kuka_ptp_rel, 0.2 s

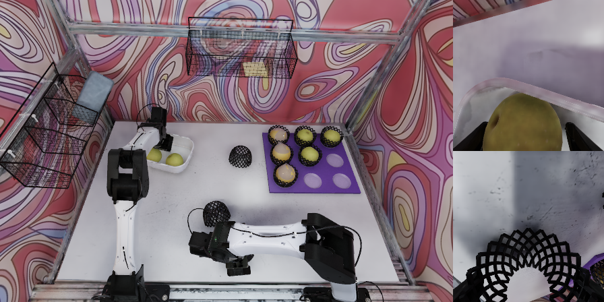R joints 76 114 79 -67 21 -15, 139 -14 51, 32 -28 -91, 95 9 30, 95. L joints -1 139 113 -34 -18 9, 582 347 40, 47 31 -83, 1 -94 -34, 80. Camera -121 54 886, 62 -2 -78, 1 -100 3

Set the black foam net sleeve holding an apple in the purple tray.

R: PTP_REL {A1 0.03, A2 -0.17, A3 -0.26, A4 0.15, A5 0.10, A6 0.17}
R: GRIP(80.8)
L: PTP_REL {A1 0.05, A2 -0.02, A3 0.01, A4 -0.11, A5 0.03, A6 -0.06}
L: GRIP(75.3)
